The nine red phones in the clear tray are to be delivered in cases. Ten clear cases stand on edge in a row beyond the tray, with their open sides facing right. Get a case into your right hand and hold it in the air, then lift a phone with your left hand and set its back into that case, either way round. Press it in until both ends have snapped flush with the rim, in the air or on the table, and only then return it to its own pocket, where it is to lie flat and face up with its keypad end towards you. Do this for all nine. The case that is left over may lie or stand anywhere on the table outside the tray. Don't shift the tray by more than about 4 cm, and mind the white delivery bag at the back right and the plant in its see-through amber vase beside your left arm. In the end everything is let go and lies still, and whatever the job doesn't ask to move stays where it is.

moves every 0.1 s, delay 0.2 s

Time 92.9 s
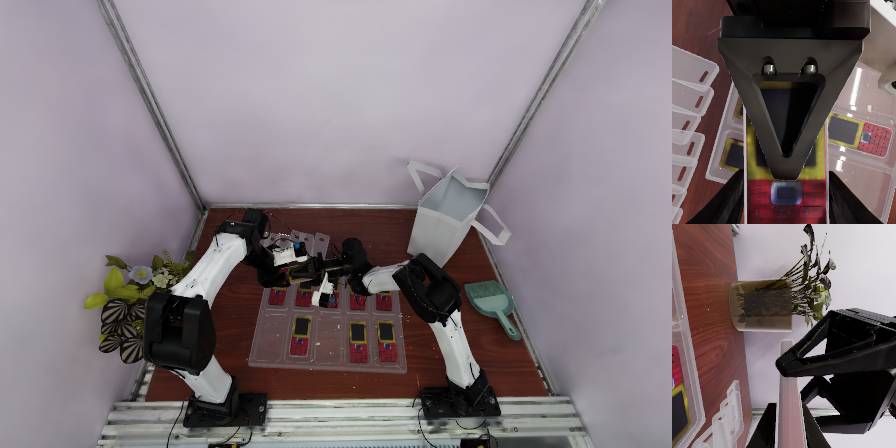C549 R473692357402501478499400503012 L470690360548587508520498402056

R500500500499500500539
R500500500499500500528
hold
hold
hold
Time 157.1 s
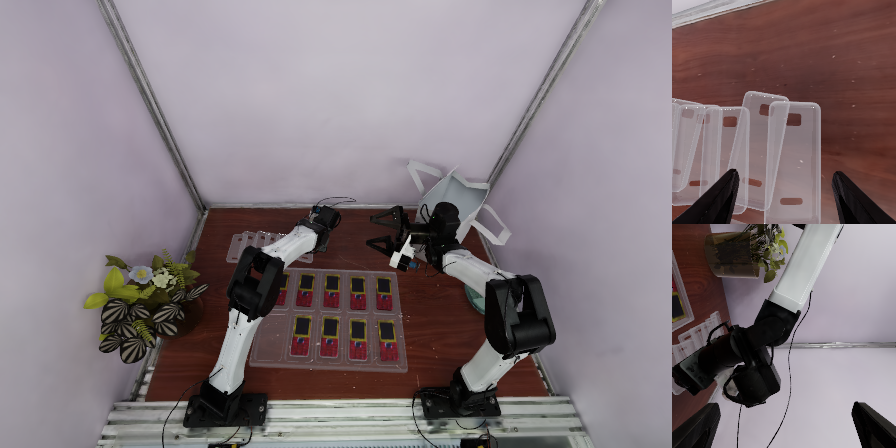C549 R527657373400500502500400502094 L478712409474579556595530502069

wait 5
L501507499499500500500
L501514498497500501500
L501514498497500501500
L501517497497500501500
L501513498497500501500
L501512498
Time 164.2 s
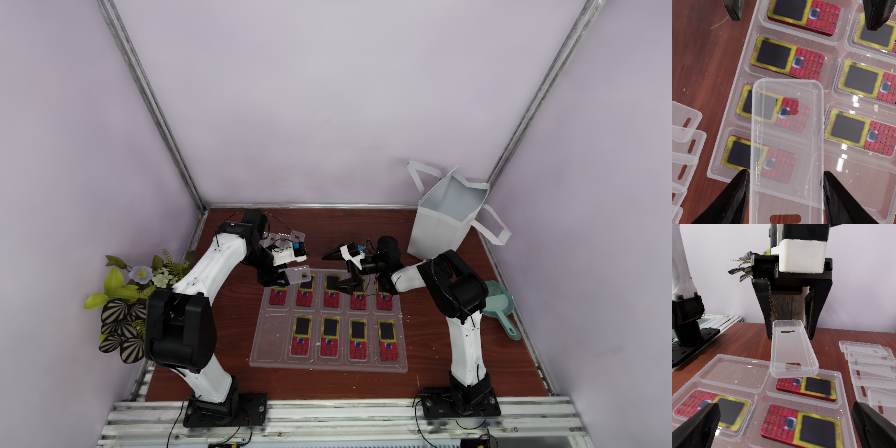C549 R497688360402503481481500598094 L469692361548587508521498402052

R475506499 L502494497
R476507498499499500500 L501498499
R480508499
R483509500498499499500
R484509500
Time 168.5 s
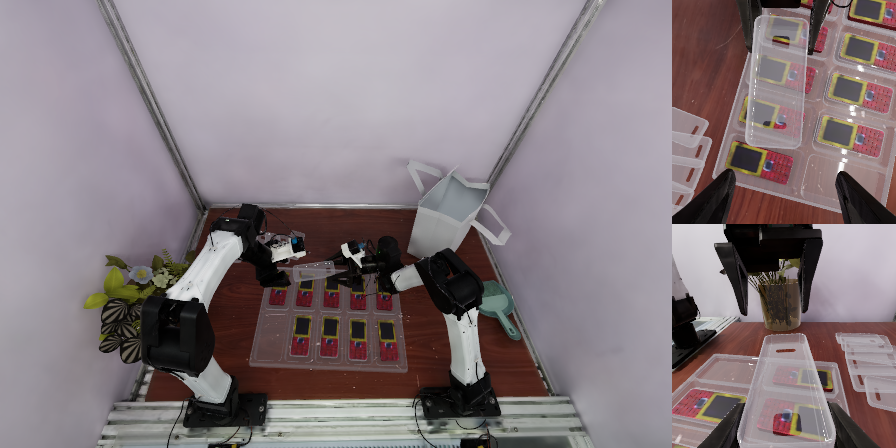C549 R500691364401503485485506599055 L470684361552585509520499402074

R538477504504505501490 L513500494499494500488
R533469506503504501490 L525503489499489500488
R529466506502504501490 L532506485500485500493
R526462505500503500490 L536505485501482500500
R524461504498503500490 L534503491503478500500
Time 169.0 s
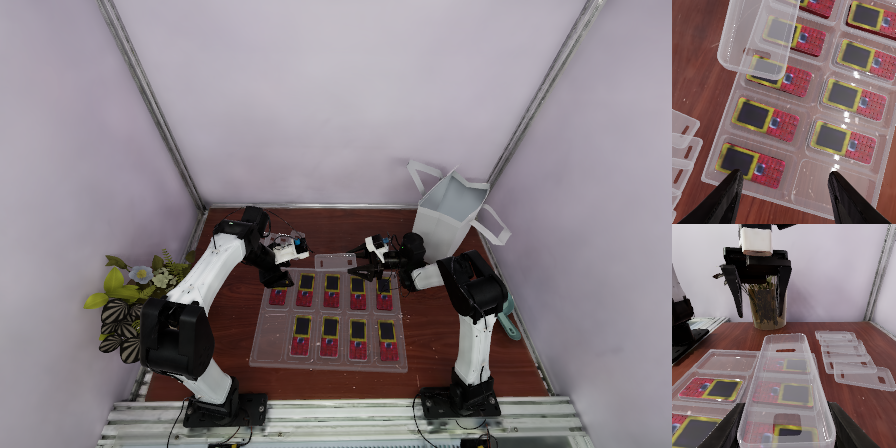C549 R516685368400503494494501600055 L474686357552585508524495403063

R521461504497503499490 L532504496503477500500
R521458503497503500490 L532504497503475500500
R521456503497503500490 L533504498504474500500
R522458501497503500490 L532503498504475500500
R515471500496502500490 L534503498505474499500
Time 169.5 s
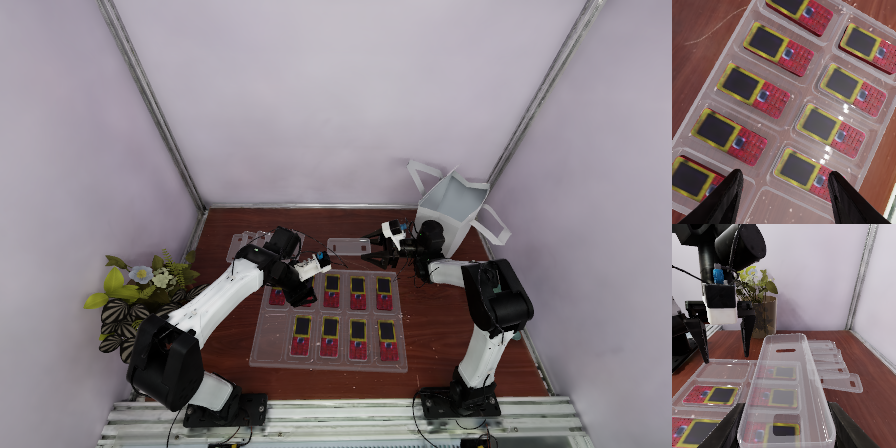C549 R525671371400502500500499600055 L489691348548586515542492410063

R508483498496501500490 L534503499505472499500
R502493497495500499490 L532502499505474499500
R501495498496500499490 L532503499505473498500
R501494498 L533507500504472499500
R501491498 L532509499504473499500
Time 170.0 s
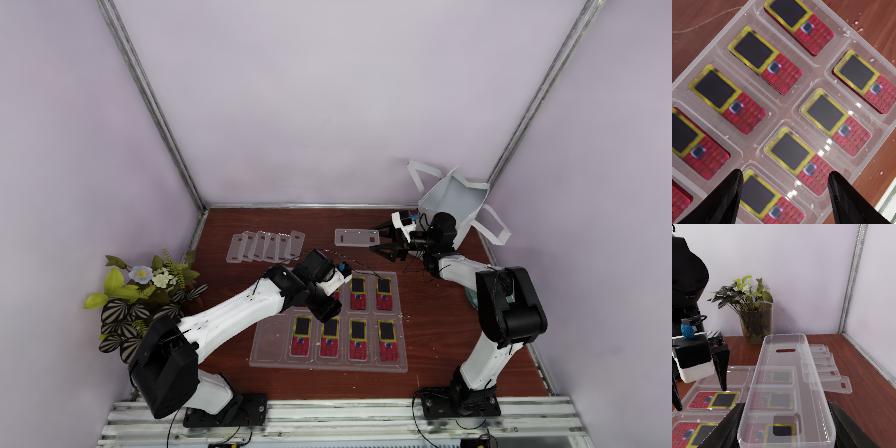C549 R529663372400502502502502600055 L503694341543587524561492421063

R501491498 L534508499504473499500
R501493498 L536501500505472497500
R501497499 L537496502506474496500
L538497500506474496500
L537500498506473497500
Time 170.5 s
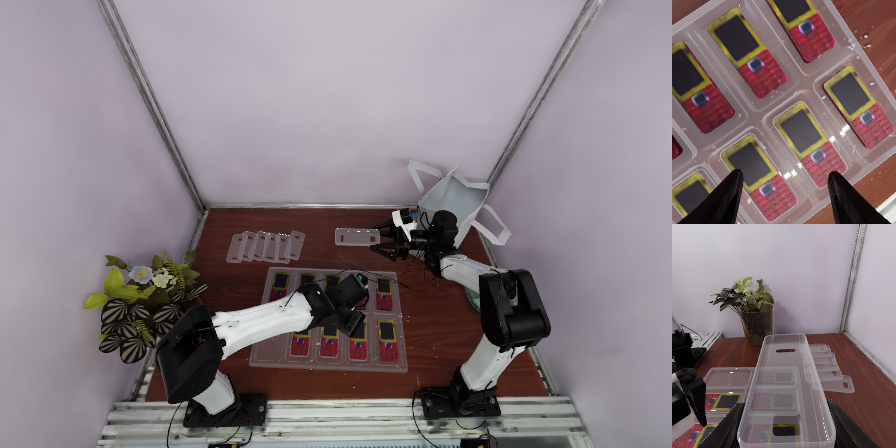C549 R529661372400502502502503600055 L516701334532589531579493439063

L534502496506475498500
L532504494505474499500
L530505493504474500500
L528504494505475500500
L526507493504475500500
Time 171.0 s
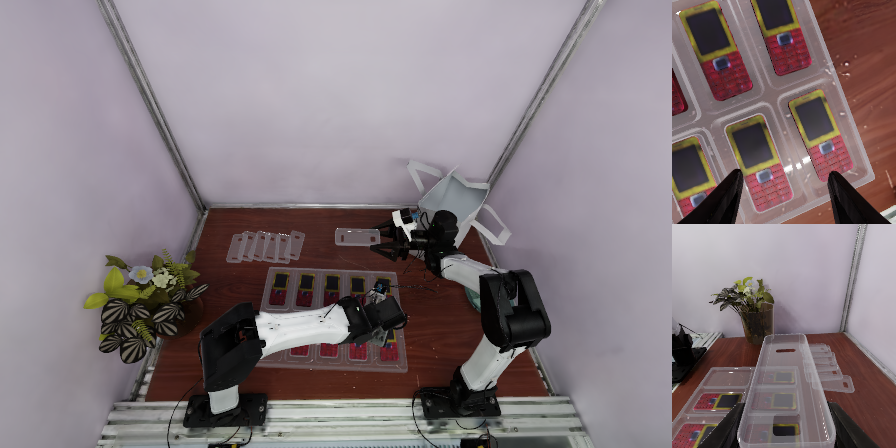C549 R529661372400502502502503600055 L532704329526589539591491460063

L521510493504476501500
L519510494505477502500
L509507497505483502500
L500509501506487503500
L494510504506490504500
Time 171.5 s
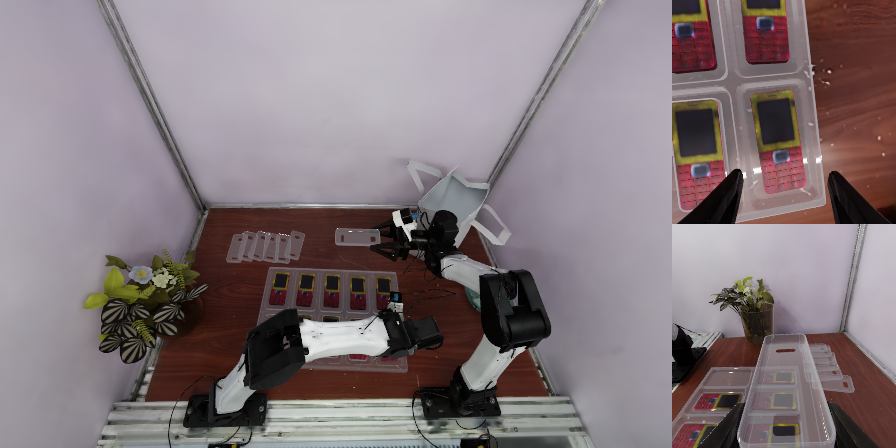C549 R529661372400502502502503600055 L546708323516589542598489484063

L496512506506492505500
L498512505506494505500
L498509505506496504500
L498506505506497503500
L499505504506497503500
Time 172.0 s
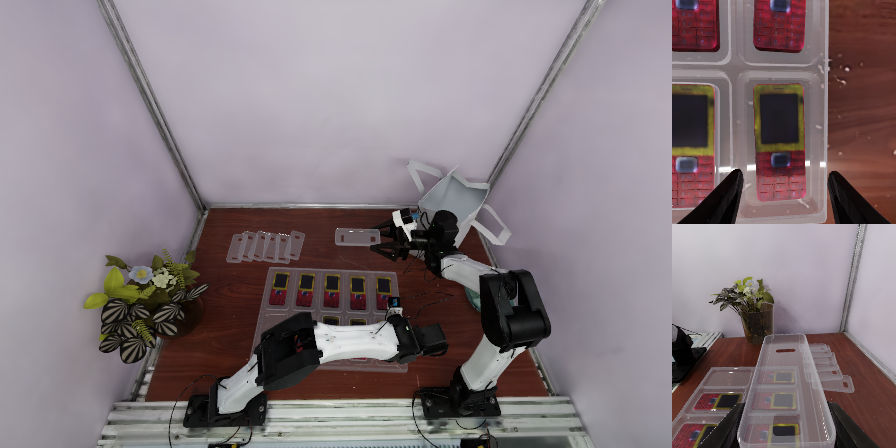C549 R529661372400502502502503600055 L545714323509590543600492494063

L499508504506497504500
L499508505506498504500
L499505504506498503500
L499500504507499503500
L499498505507499502500
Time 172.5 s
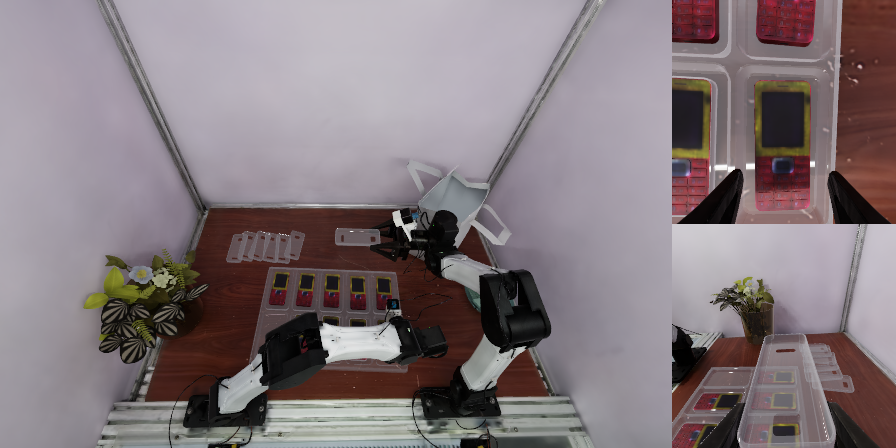C549 R529661372400502502502503600055 L545717323507590542600494497063

L499498504507499502500
L499498504507499502500
L499499504506500502500
L499499503504500502500
L499499503
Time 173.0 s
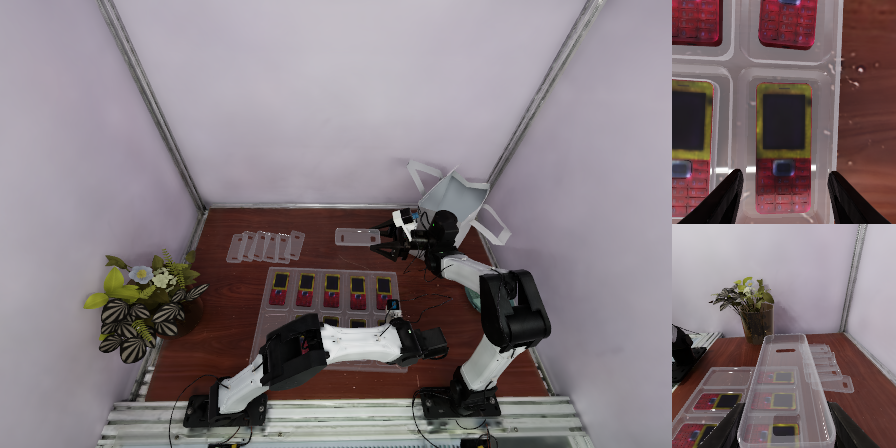C549 R529661372400502502502502600055 L545717323506589545600495497063

L500499502
hold
hold
hold
hold
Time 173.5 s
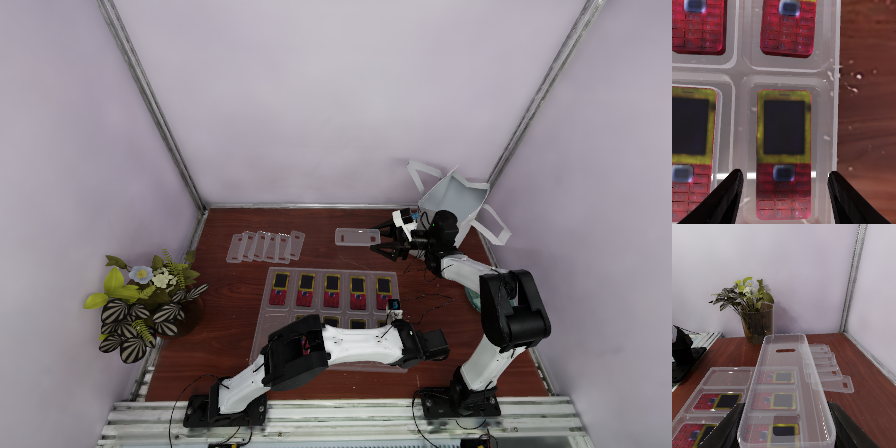C549 R529661372400502502502502600055 L545716324505588548600496497063

L500508499499500502500
L501515499499500503500
L501520499499500504500
L500522499499500505500
L500517499499500503500
L501512499
L500509499499500501500
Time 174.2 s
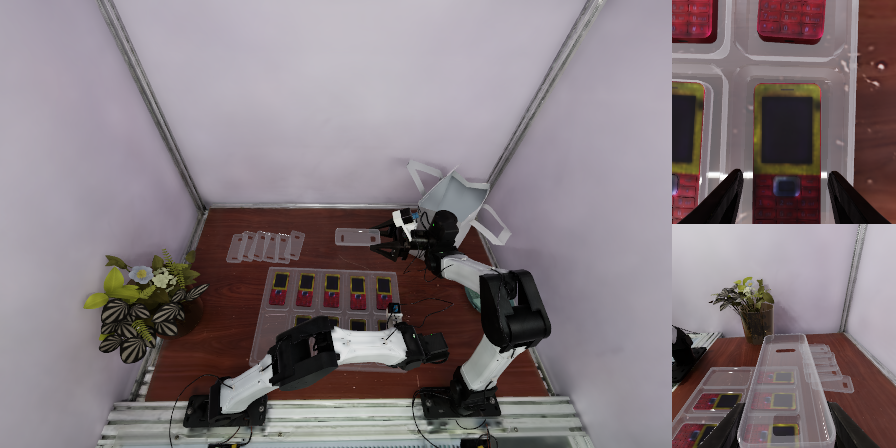C549 R529661372400502502502502600055 L545723324500588547600501497063

L500509499
L499512499499500502500
L499512499499500502500
L498512499499500502490
L497513498499500503490
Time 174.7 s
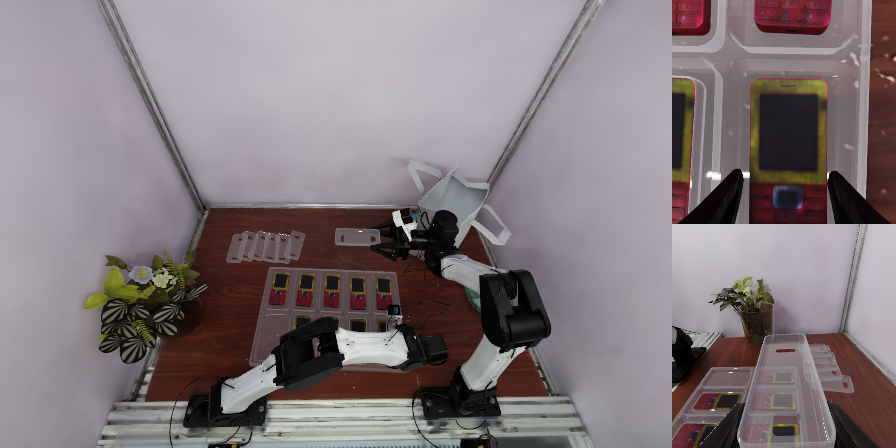C549 R529661372400502502502502600055 L545725324498588547600503497062

L496513498498500503460
L494512498498500503460
L494512498498500503460
L494513498498500503460
L494512498498500503460
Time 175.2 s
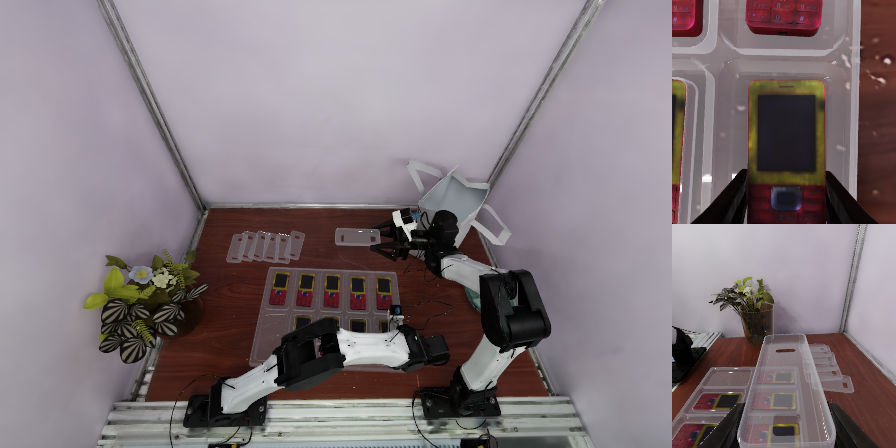C549 R529661372400502502502502600055 L546726324499588548600502497052

L494497498498500500490
L493482498499500497490
L494468498500500494490
L494453497500503493490
L498439499500506491490
L503429500501508489490
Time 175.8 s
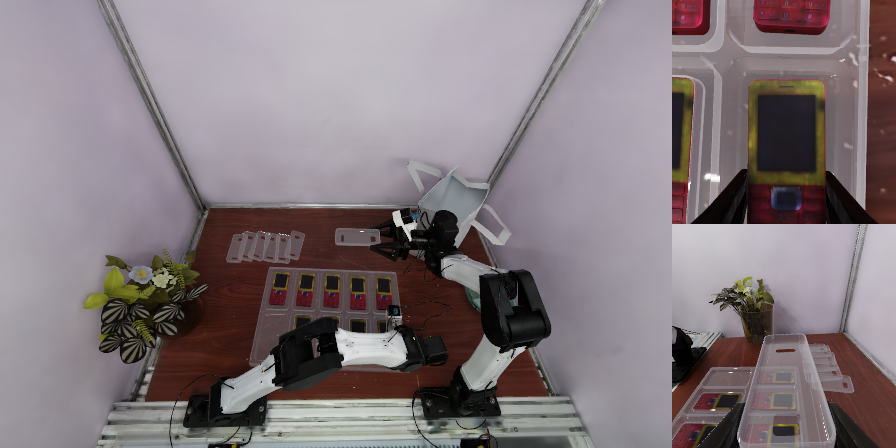C549 R529661372400502502502502600055 L544725324499588547600503497052

L495431506502513491490
L483439510502518494490
L478452512501518496490
L477456518501518495490
L478458519502519493490
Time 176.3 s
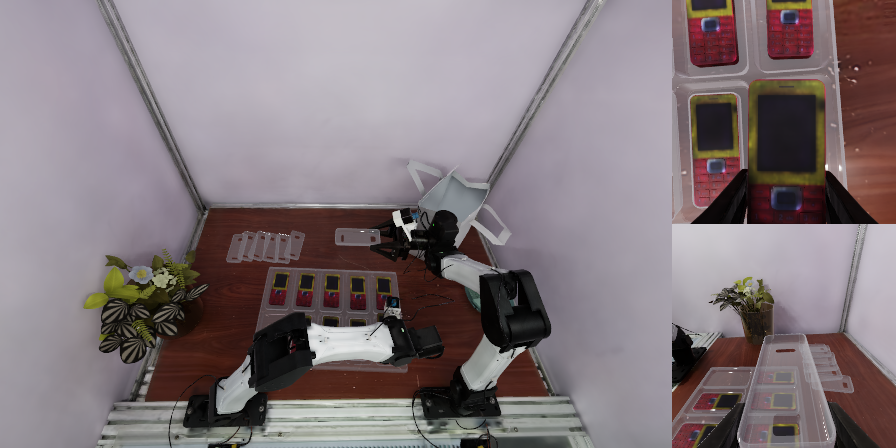C549 R529661372400502502502502600055 L539710324507588546599500485052

L477460519502520493490
L476459520503521492490
L478457521503522491490
L479459519503522491490
L478459519504523492490
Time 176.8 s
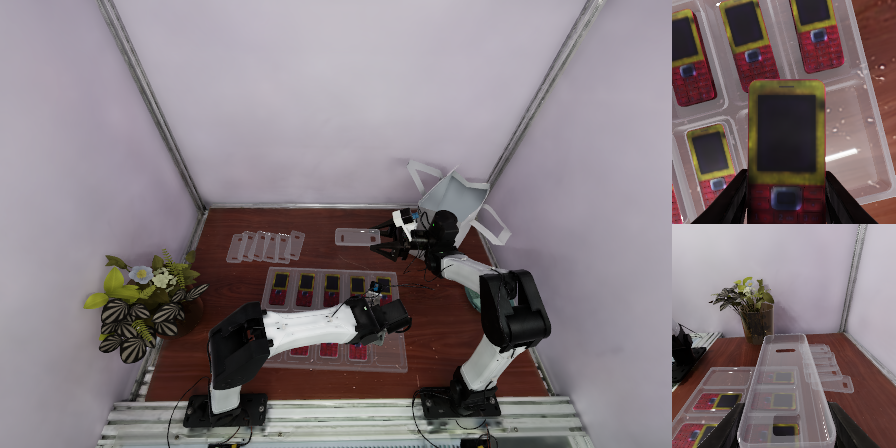C549 R529661372400502502502502600055 L524703331513590542594501466052

L478460518504524492490
L477462517504523492490
L477461517505524492490
L476461517505524492490
L476463515505524493490
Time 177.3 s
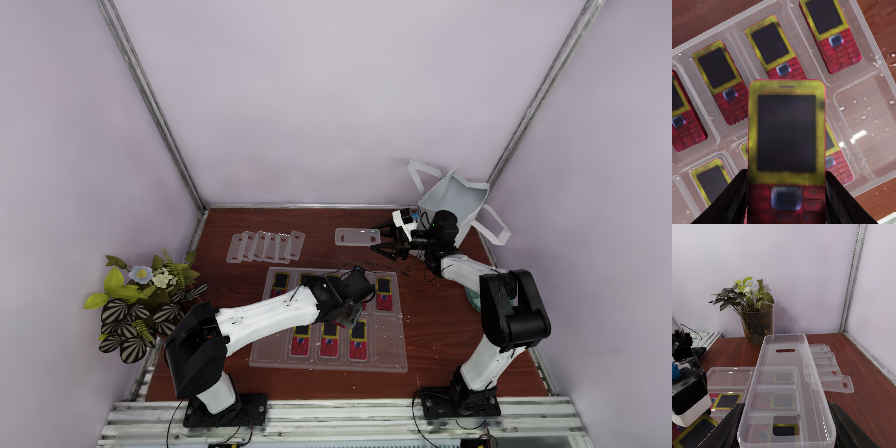C549 R529661372400502502502502600055 L511696339523591536585499447052

L473464514505525493490
L471465512505526494490
L472465511505525494490
L473463510505526494490
L475458512506527493490
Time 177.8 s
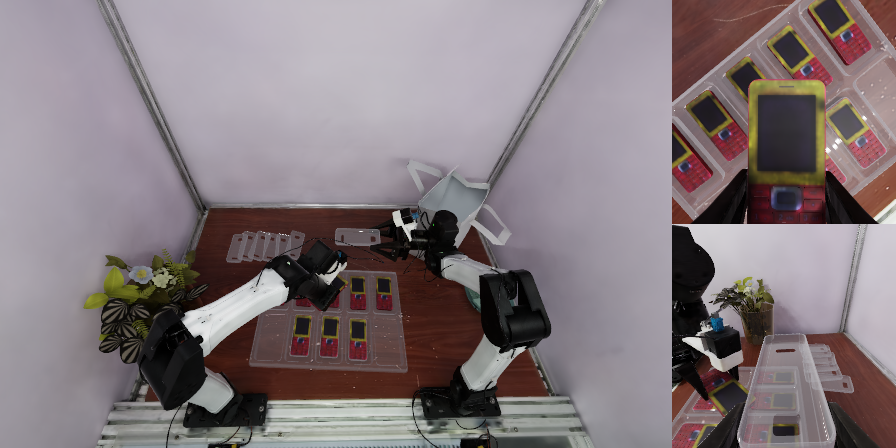C549 R529661372400502502502502600055 L496690347531591529572497431052

L476456513508526492490
L475458513508526493490
L474464510506527494490
L475467510506526494490
R494514499500498500490 L477471509506526494490
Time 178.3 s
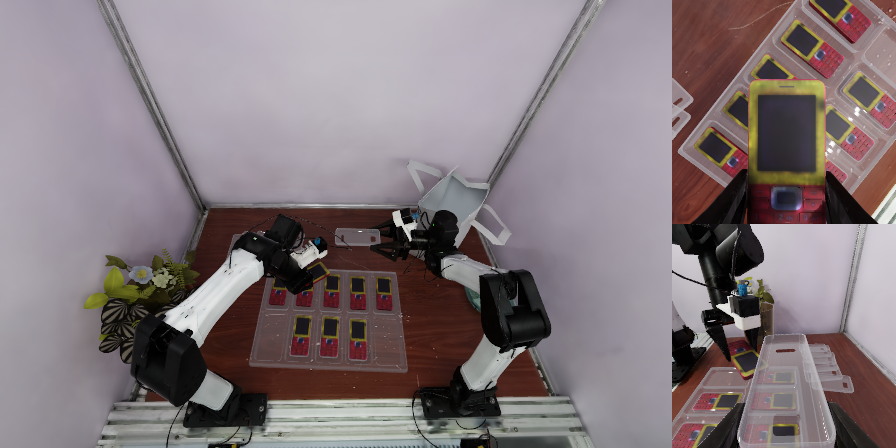C549 R529661372400502502502502600055 L482682355538590521555496417052

R488528499 L479473506506526494490
R484542498500496500490 L480474506506526494490
R486536496498497500490 L489477502506521494490
R485536491499496500490 L499490497506517494490
R484534489501496500490 L506503493506514494490
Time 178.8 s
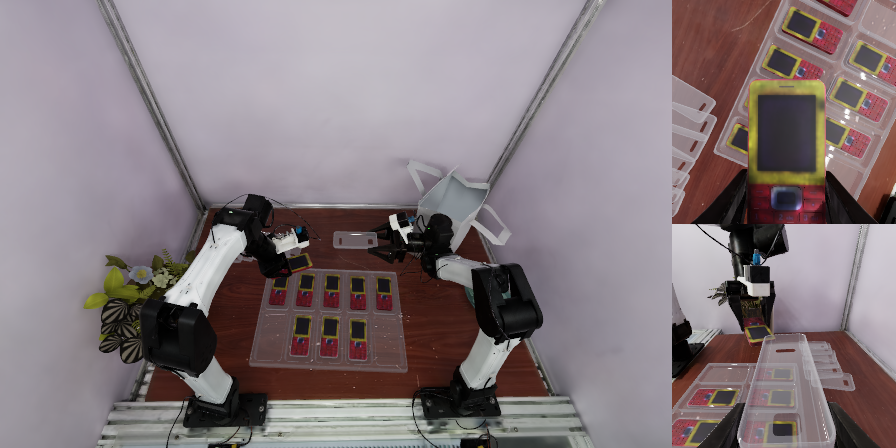C549 R527668373400502501501502600055 L469678362542590511535495406052

R482541488501496500490 L508513494505511494490
R486535489499497499490 L508506498506508494490
R482532488500497500490 L508493504509506493490
R476529487502496500490 L509484507510504493490
R470534485501495500490 L508483505508503493490
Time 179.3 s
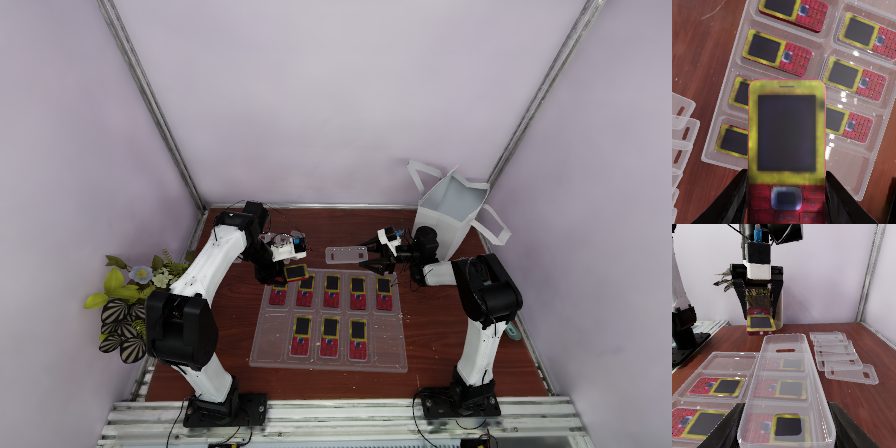C549 R522681370400503495495503600055 L468685359543590503523492403052

R463530485500494500490 L508484503507502493490
R460520488501494500490 L508484502507502493490
R456510491502493501490 L506485502506502494490
R469504495502496501490 L504487501505501496490
R469505493501497501490 L502490500503501497490
